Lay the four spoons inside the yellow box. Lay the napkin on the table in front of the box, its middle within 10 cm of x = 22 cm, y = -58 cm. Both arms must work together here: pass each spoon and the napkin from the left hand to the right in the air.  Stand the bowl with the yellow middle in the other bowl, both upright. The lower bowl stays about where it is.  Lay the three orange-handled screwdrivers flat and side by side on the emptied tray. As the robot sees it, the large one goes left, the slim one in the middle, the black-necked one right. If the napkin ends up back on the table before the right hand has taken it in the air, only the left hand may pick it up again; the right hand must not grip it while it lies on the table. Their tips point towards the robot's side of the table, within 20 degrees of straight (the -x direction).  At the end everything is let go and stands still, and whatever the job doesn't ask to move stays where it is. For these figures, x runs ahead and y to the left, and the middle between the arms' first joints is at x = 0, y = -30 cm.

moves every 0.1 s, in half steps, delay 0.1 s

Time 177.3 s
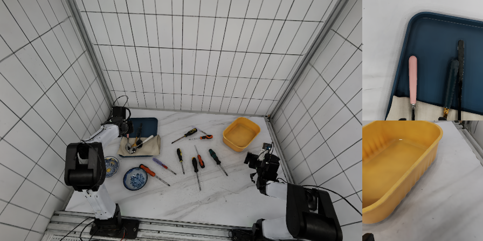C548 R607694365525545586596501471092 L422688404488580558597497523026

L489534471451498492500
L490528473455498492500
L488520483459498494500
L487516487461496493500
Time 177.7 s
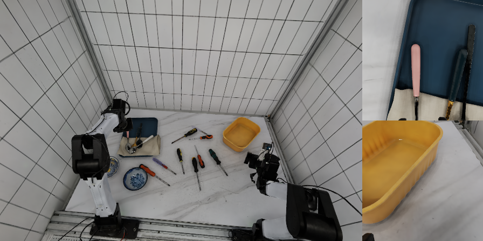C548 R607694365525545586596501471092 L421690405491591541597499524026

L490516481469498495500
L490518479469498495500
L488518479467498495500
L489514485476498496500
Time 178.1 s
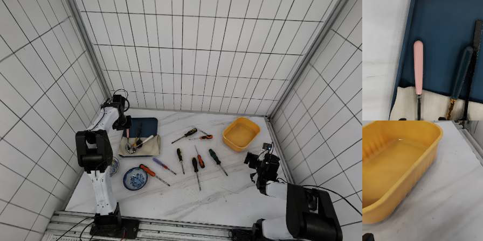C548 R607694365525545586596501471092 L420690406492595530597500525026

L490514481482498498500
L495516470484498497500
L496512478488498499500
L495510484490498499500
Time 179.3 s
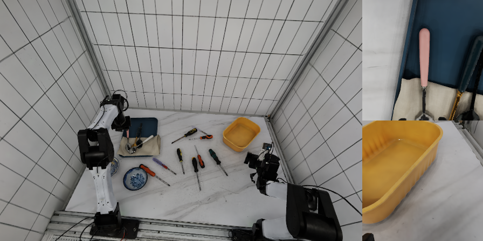C548 R607694365525545586596501471092 L419692404494598521597501526026

L499514508
L499532514
L498556524
L496572528
L496560522
L497556516502502500500
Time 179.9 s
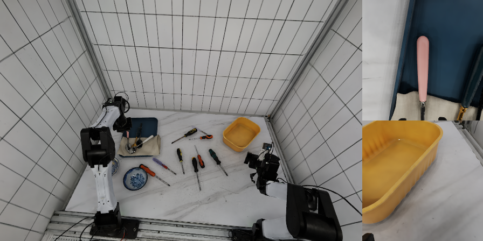C548 R607694365525545586596501471092 L419699407494598520597501526026

L497548512
L497546512
L497546510
L497538506
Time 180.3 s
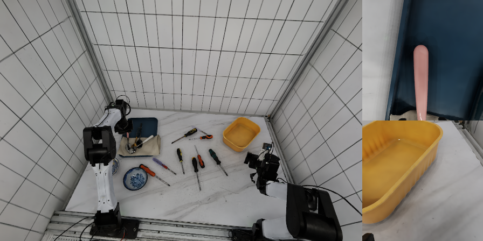C548 R607694365525545586596501471092 L419705409494598521597500525026

L498532502
L498528500
L498528500
L498532500
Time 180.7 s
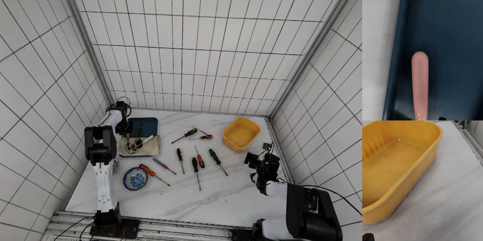C548 R607694365525545586596501471092 L418709409494597521597500525026

L498534498
L500534496
L500526496
L498520496
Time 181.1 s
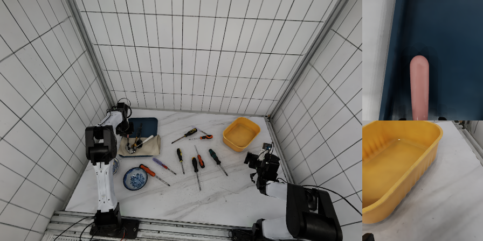C548 R607694365525545586596501471092 L418712410494598521597500525026

L498516496
L500514496
L499514494
L499514494
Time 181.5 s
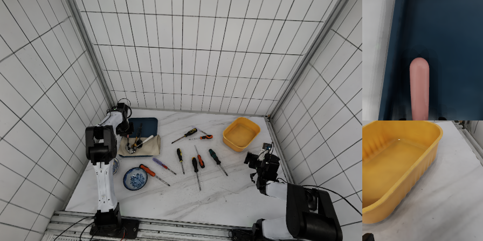C548 R607694365525545586596501471092 L418712410494597522597500525026

L499512494
L498506498
L498506498
L500506498
L500506498498500500474
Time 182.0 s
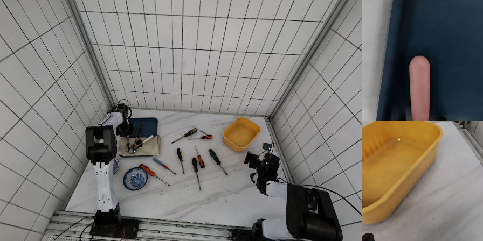C548 R607694365525545586596501471092 L418713409494598521597500525026

L500506498498500500474
L500506496498500500490
L502506496498500500490
L500506496498500500490
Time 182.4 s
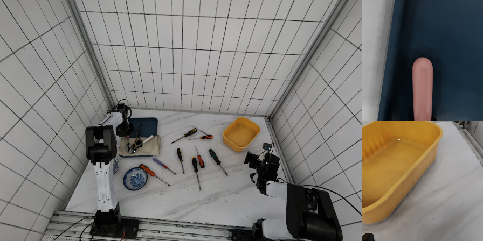C548 R607694365525545586596501471092 L418713410494597522597500525011

R500488498 L501494494
R500478496 L501482492
R497452494 L503454490
R497424494 L503428486
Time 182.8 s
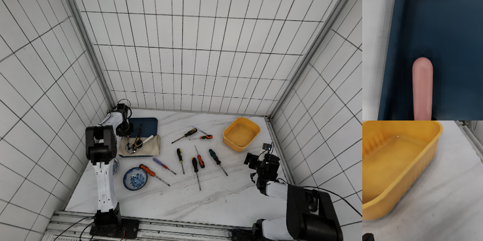C548 R607694363525547585596500471092 L418713410494597522597500525011

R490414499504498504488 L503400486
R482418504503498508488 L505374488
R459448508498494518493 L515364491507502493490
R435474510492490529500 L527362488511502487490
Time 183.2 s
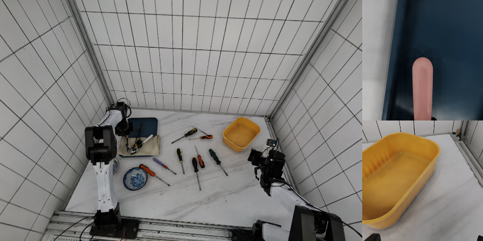C548 R605682363524544586596502472081 L418708407495599516597501525011

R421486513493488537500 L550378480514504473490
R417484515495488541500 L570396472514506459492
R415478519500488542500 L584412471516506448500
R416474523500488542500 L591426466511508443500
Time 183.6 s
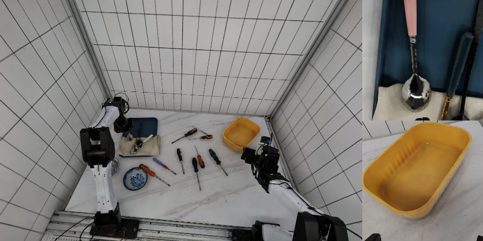C548 R593682364510552585596516478081 L424697404508598518597488522000

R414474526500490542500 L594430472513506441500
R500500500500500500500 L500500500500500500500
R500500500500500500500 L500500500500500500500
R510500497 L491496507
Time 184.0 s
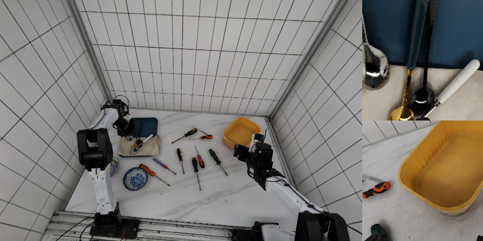C548 R584682366499554584594529483081 L433697399526595516593471521000

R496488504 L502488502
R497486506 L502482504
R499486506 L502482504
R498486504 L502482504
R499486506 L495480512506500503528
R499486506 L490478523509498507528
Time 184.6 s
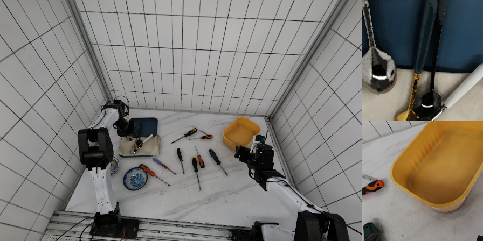C548 R585683365500554584594528482081 L432698399524596515594473522005

R501486506 L474472544514496517518
R500486504 L462468566518496527500
R502486504 L454472574521494532500
R502488504 L454478568519494532500
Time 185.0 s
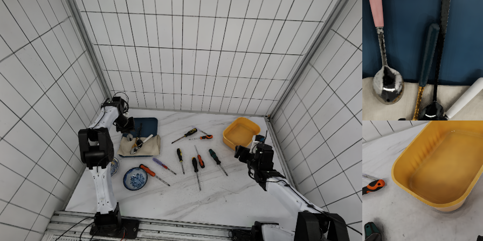C548 R584683365499554584594528483081 L429695405517596522595478521027

R502488504 L462484551514494527500
R502488504 L468482549514496525500
R502492504 L472480545514496523500
R500496502 L476478544514496521500
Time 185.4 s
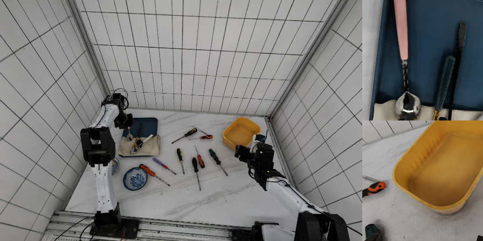C548 R585681366500553585594528483081 L423694412506596527597488523027

L478478542512498519500
L483480538511498515500
L488484527509500513500
L490486521507500511500
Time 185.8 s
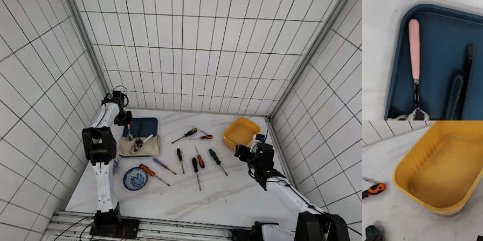C548 R585681366500553585594528483081 L420693417499595531597493524027

L490484525509500511500
L491482531509500511500
L490482529509500511500
L494484525509500509500
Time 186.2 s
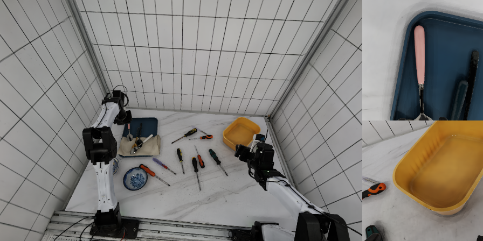C548 R585681366500553585594528483081 L418693419496594532597496524027

L497486514507500507500
L499486512507500507500
L501486512506500505500
L501486512505500506500
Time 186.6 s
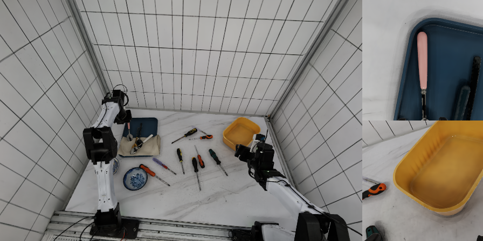C548 R585681366500553585594528483081 L417692420494594533597498525027

L503488512505500506500
L503488512505502506500
L505492508
L503494506
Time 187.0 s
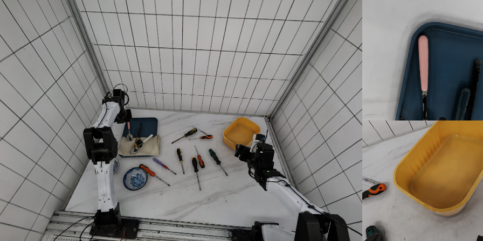C548 R585681366500553585594528483081 L417691420492594534597499525027

L500496504
L498498504
hold
hold
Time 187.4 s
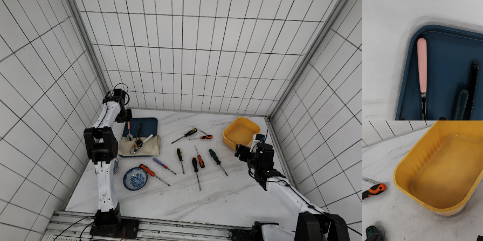C548 R585681366500553585594528483081 L417691421491593535597500524027

hold
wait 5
L498512504
L499524508
L495544516500498498500
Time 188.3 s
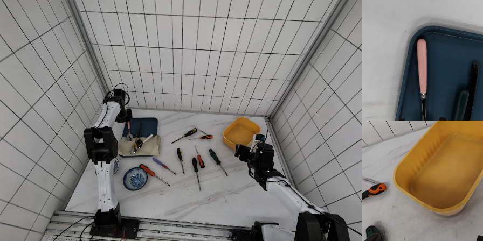C548 R585681366500553585594528483081 L417691422491593536597500524027

L494562521
L494572523496496498500
L496570520
L495546516
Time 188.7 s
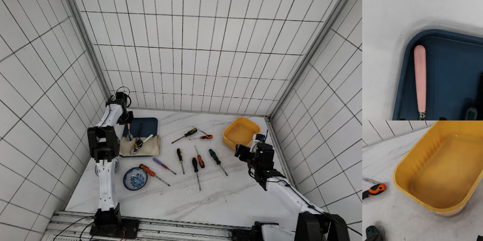C548 R585681366500553585594528483080 L417701425491594534597500524027

L495532512
L497520512
L497522510
L498532502
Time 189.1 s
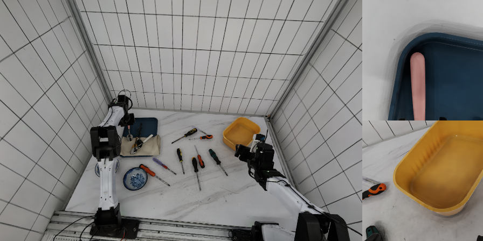C548 R585681366500553585594528483080 L417706427491593535597500524027

L497538494
L497538492496496498500
L497536492
L499534492
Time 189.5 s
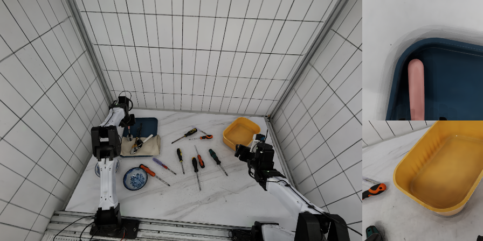C548 R585681366500553585594528483080 L417709428491593536597500524027

L499534492
L497532490496496498500
L497526490496496498500
L497520488496496498500
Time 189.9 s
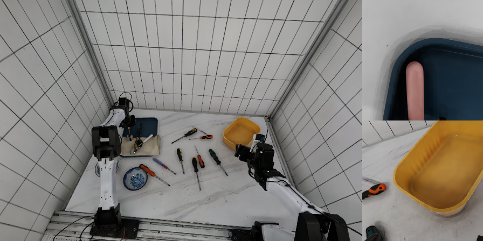C548 R585681366500553585594528483080 L417712428491593536597500524027

L497518488496496498500
L497516488494496499500
L499512490
L499508492
